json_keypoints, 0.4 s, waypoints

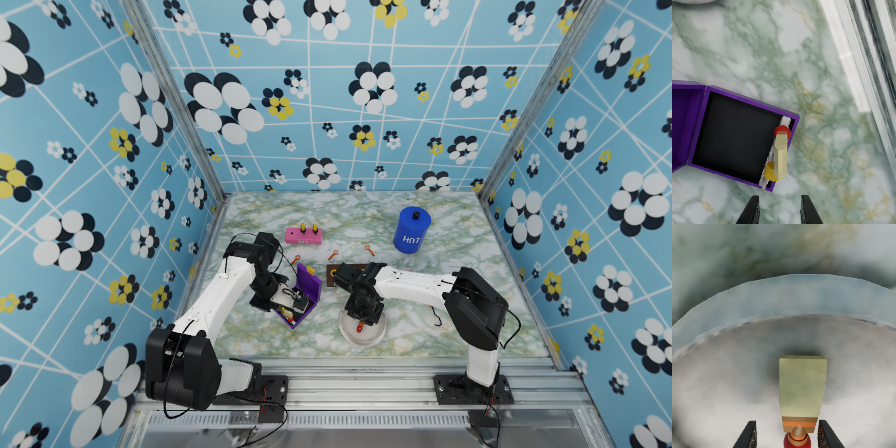R 188 -9 29, -6 6 -100, -43 -90 -3, 35. L 192 225 130, -8 -23 -97, -92 40 -2, 24. Camera -116 65 884, 62 0 -78, 0 -100 -1
{"right": {"points": [195.8, -15.9, 149.1, 200.0, 15.7, 30.2, 176.8, -33.8, 28.8]}, "left": {"points": [202.3, 252.0, 246.5, 172.2, 233.4, 129.7, 212.6, 215.8, 130.5]}}

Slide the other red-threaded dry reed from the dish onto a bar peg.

{"right": {"points": [189.7, -17.2, 133.9, 192.4, 13.1, 14.7, 169.8, -36.1, 14.0]}, "left": {"points": [202.5, 251.9, 246.5, 172.0, 233.5, 129.7, 213.2, 215.6, 130.4]}}
